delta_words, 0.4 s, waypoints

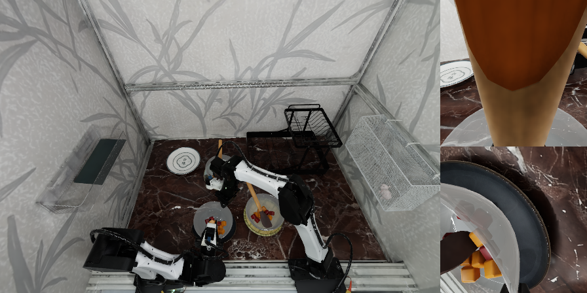R -17 813 374, -23 94 -26, 58 35 74, 6. L -60 763 275, 15 4 99, 98 9 -15, 17. Camera 904, -3 75 66, 100 4 0

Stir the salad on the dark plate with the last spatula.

R right 0 close 5 L left 8 up 8 away 47 tipnear 2 ccw 11 tipright 9 close 17
